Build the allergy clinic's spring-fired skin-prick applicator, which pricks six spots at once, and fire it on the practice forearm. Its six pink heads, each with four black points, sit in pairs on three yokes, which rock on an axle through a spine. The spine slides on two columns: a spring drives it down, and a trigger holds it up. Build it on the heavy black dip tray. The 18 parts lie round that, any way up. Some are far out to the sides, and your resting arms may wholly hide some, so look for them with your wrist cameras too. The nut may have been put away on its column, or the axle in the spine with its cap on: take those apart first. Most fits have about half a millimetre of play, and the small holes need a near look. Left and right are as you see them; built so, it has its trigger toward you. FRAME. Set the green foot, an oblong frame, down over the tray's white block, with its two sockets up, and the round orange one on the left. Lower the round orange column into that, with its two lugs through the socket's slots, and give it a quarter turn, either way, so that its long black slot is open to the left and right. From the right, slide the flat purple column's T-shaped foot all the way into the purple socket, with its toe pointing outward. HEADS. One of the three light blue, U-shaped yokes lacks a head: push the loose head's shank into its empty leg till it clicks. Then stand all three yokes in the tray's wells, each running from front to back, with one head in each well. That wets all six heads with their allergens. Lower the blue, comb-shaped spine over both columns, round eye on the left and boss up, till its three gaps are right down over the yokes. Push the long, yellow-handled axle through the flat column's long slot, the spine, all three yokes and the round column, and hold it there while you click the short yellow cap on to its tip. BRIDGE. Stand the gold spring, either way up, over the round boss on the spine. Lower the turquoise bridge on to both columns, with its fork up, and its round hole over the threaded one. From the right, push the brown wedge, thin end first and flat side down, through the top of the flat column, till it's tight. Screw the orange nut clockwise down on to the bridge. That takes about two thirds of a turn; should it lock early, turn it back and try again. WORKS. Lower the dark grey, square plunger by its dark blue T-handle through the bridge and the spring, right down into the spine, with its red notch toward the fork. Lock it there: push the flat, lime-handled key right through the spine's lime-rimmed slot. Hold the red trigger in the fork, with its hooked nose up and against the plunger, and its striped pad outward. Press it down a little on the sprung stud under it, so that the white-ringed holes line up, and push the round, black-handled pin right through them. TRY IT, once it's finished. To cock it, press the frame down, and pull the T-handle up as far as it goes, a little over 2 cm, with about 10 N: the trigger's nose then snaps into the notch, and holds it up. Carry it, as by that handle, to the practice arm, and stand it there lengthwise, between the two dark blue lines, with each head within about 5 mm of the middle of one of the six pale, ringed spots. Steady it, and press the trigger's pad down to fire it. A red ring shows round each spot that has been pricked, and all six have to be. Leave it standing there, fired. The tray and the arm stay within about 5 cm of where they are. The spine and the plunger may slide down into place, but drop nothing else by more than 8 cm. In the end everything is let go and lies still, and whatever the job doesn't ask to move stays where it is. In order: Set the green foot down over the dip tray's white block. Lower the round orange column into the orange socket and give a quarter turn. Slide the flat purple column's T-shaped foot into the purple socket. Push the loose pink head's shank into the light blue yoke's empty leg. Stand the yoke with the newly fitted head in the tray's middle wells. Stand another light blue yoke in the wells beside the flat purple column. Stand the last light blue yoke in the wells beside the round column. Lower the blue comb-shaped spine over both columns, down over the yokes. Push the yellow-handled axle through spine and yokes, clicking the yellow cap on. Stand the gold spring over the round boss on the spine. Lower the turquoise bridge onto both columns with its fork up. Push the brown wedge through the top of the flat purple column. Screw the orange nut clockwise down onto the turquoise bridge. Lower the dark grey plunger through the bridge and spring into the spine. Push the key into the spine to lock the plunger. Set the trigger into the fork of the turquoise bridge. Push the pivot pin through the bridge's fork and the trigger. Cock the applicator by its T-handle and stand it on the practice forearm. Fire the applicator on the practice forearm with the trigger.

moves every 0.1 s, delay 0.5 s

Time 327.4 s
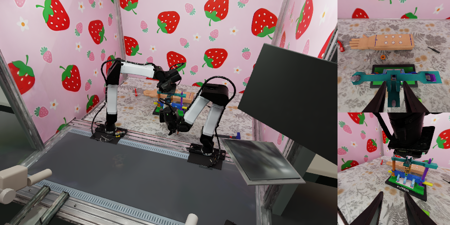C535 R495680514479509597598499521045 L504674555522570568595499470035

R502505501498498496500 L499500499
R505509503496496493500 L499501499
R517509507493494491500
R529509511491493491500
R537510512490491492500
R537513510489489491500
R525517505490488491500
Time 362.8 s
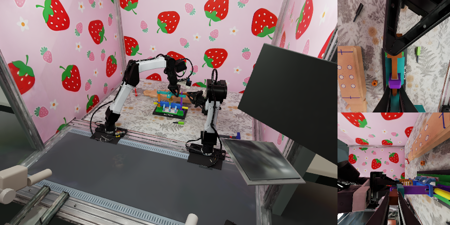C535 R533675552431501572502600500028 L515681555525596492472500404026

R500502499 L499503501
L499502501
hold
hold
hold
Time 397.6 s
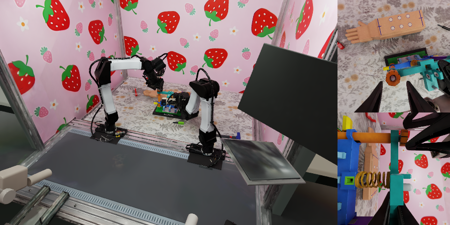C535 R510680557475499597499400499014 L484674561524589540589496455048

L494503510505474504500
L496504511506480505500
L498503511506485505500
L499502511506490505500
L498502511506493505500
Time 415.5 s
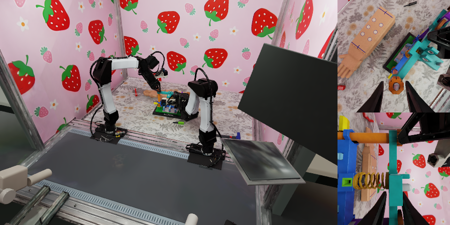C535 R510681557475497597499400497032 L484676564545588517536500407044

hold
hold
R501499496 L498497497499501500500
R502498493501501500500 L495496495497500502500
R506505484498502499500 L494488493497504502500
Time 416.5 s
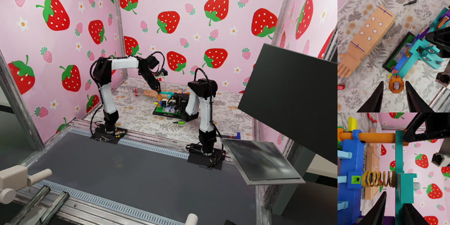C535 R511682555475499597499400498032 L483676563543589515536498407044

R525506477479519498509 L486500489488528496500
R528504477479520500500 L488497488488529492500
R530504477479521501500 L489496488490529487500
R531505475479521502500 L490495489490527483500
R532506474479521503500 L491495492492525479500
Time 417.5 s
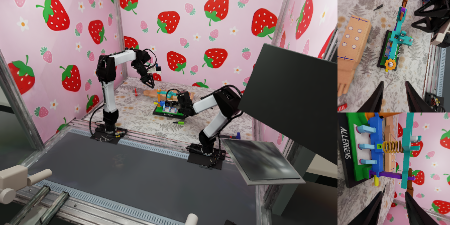C535 R525684537505537593508407536048 L473668563555581479488482402044

R536506476485521510500 L493504505500506472500
R533507476485519511500 L493504507500503473500
R532507477485518512500 L493506508501501475500
R531507478486517513500 L494506512502499477500
R531507479487517514500 L494508510500498482500
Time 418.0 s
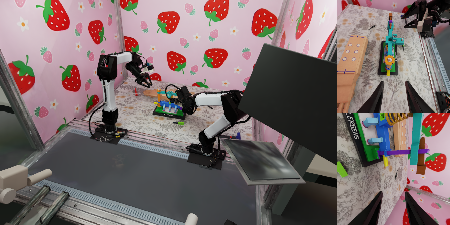C535 R535685530521555581526417550048 L469669565571563469470487406044

R529508480488516514500 L494508508498497486500
R529508481489515515500 L497504504497497490500
R528508482490515515500 L499501502497498492500
R528508484491514515500 L501498501497499494500
R527508485491513515500 L501498501496499495500
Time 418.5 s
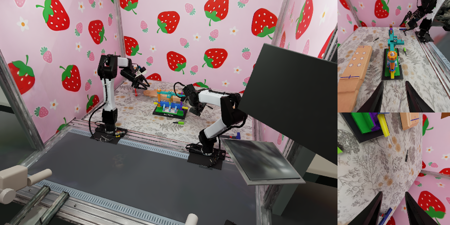C535 R553690522534573559553433552048 L464675569585542469466499406044

R528509485491512514500 L501499500495499496500
R528509486492512514500 L500499500495499497500
R515504493495505510500 L500499500495499498500
R515502494496505510500 L499498499496499499500
R519503494496508511500 L500497498497499499500
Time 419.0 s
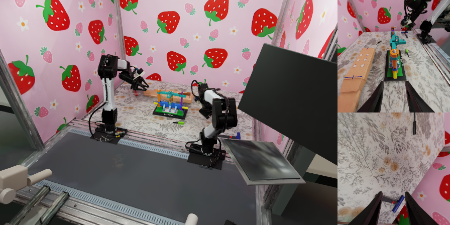C535 R568695514536585539576449541048 L463676570588538471467503406044

R518501495497507509500 L500498499
R519503493496508509500
R521503493496509511500
R529505489495514513500
R531506487495515513500
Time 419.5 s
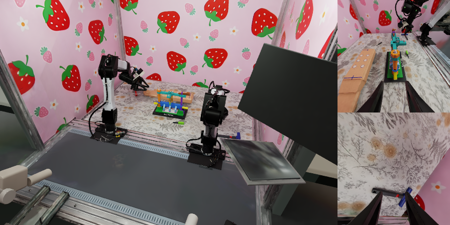C535 R580700508530593523590465526048 L463676571589534470468501405044

R526506489496513513500
R522505491497511512500
R514502495499506509500
R510500497499504508500
R508499497499503507500
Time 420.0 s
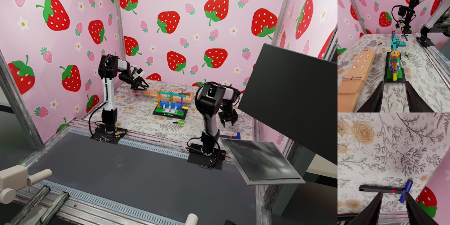C535 R594705501520598507598480502048 L463676571590533470468500405044

R509500498499504507500
R507500497499503507500
R503498499500501506500
R502497500500500505500
R501498501500500504500
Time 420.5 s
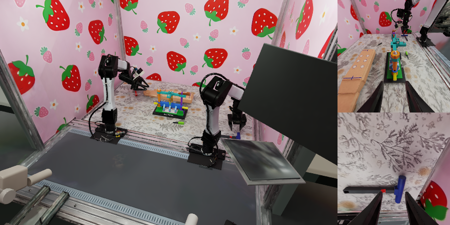C535 R603708497512599501598488487048 L463676571590533470469500405044

R503499500500501505500
R504499499500501505500
R504498499500501505500
R501497501501499504500
R498497502501498504500
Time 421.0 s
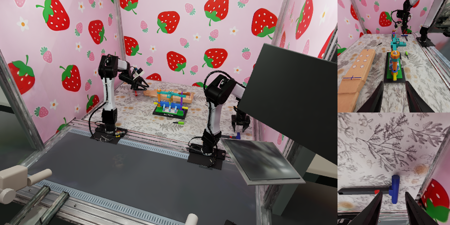C535 R607709496508600499598492480048 L463676571590533470469500405044

R496496503501498503500
R496496503501498503500
R496496503501497503500
R496496503501497503500
R497497502500498503500
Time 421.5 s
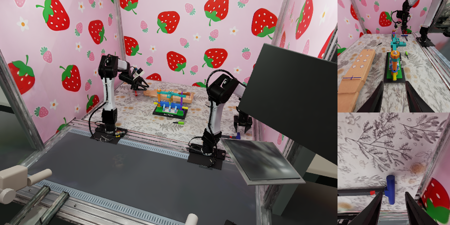C535 R609710495506600498597494477048 L463676570590533470469499405044

R497499501
R497500500
R498500500
hold
hold
hold
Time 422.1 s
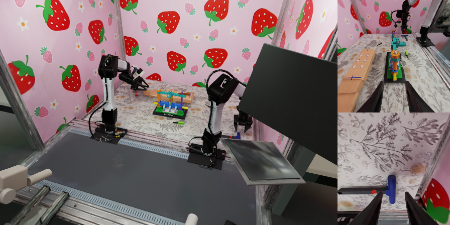C535 R609709495504600499597496477048 L463676571590533470469500405044

R504502503502499498500
R507504506503499497500
R507510507503499496500
R504516506503499497500
R502515503
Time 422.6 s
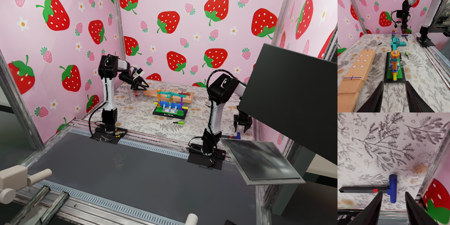C535 R608709495502600498598497478048 L463676571590533470469500405044

R499516500
R499515500
R498515499500500500500
R497514498
R497513498499500501500
R495513496
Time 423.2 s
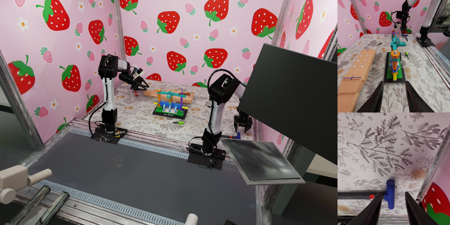C535 R610711497505600501598495479048 L463676571590533470469500405044

R494513496498500502500
R494511495
R496508497
R497506497
R497506497
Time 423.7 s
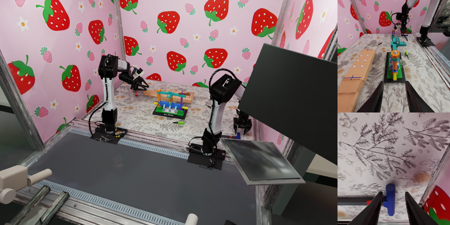C535 R610715497504600501598496479048 L463676571589533470469500405044

R497506497
R497506497
R497504497
R499502499
hold
hold
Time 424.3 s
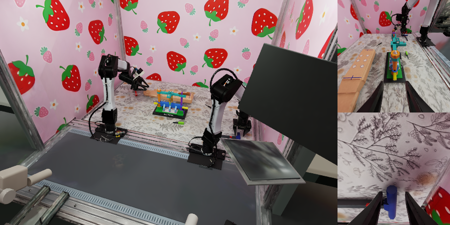C535 R609717496503600500598497479048 L463676571589533470469500405044

R500500499500500500460
R500500499500500500460
R500500499500500500471
R500500499500500500482
R500500500500500500482
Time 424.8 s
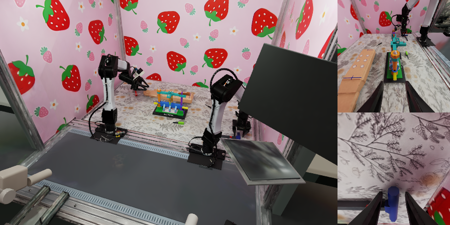C535 R608718496503600500598497479048 L463676571589533470469500405044

R500500500500500500482
hold
hold
hold
hold
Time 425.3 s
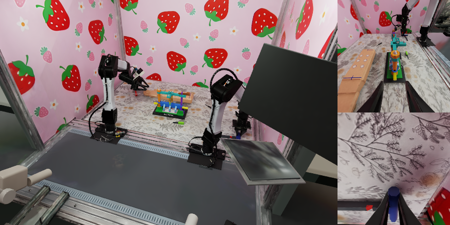C535 R608718496503600500598497479018 L463676571589533470469500405044

R496497497499500501490
R493493495498500503490
R493484496498500503490
R494474496498499502490
R495464500498497498490
R498457505499494493490
R491455508499490489490
R485455509499487488490
R480455509499485486490
R479454510498485484490
R479453511499485483490
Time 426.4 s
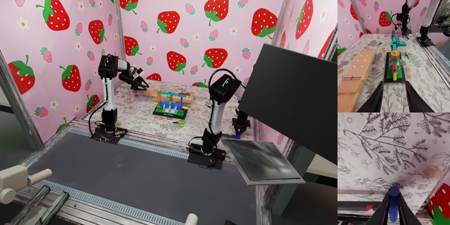C535 R606713495501600497598499481018 L463676571589533470469500405044

R479452512500485482490
R480452512501486481490
R480452513502487480490
R480452514504487480490
R481452514505488479490
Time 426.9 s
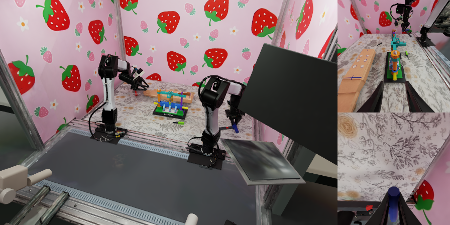C535 R596697501519598500598481506018 L463676571589533470469500405044

R481452514506489479490
R481452515508489479490
R481452516509489479490
R481451517511489480490
R480450519512489480490
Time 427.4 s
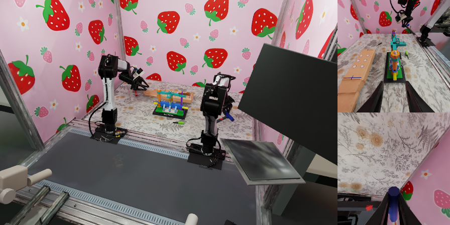C535 R584682509538592510586461532018 L463676571589533470469500405044

R480451521513489480490
R478453522514489481490
R477454523515489481490
R474453525516489482490
R472452527518489482490
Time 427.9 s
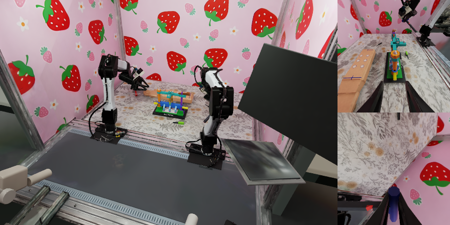C535 R571668516552581528565442549018 L463676571589533470469500405044

R472454527518490484490
R473456525519491486490
R478460523518493489490
R476461523519493490490
R473460524519492491490
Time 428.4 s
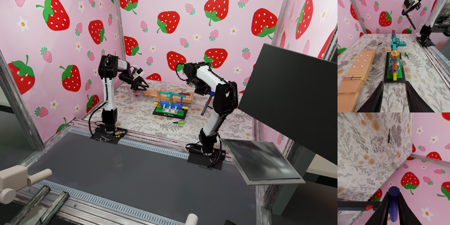C535 R557655526557565550539425554018 L463676571589533470469500405044

R471459525520492492490
R469458526520492493490
R468458526521492494490
R465457526522492495490
R475463520519495498490
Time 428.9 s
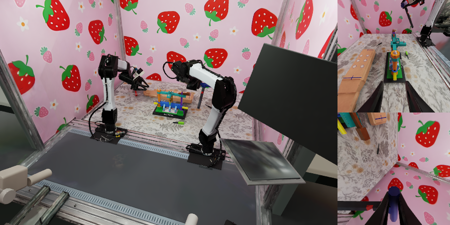C535 R544647533556550566519415549018 L463676571589533470469500405044

R475464519519496499490
R472466519518496499490
R465465521520495499490
R474471516516497500490
R473471516517497501490
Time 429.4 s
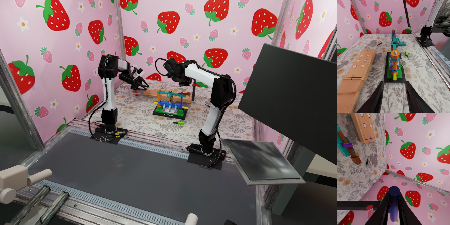C535 R531639542548534581505407536018 L463676571589533470469500405044

R470470517519496502490
R469472516518496503490
R466474518518495504490
R464474519518495506490
R472476514516496507490
